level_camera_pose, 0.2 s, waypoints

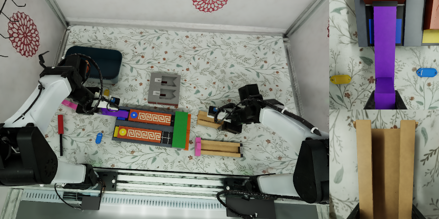R 258 778 221, -33 94 8, 23 0 97, 56. L -242 708 252, 20 98 -4, -13 -2 -99, 20. Camera 800, 2 94 34, 100 -2 0
R565695305467594508523500597056 L439677313520598496487498401020

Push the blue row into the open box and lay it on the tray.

R565691305467594508523500597039 L439677313520598498488500401004
